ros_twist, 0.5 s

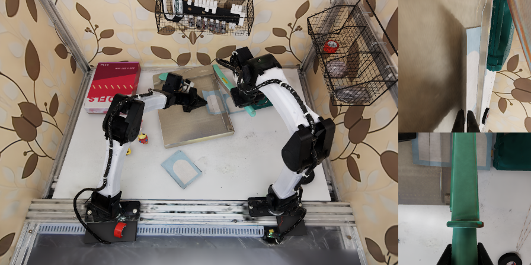R 328 -196 222, 23 -2 -97, 22 -97 7, 22. L 460 -57 61, 15 -85 -50, 9 -49 86, 1. Camera -185 -30 919, 50 0 -87, -3 -100 -2

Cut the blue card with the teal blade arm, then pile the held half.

right_twist: {linear: {x: 0.000, y: 0.000, z: -0.001}, angular: {x: 0.00, y: 0.01, z: 0.00}}
right_gripper: {position: 0.000}
left_twist: {linear: {x: 0.002, y: 0.003, z: -0.002}, angular: {x: 0.00, y: 0.01, z: 0.01}}
left_gripper: {position: 0.000}
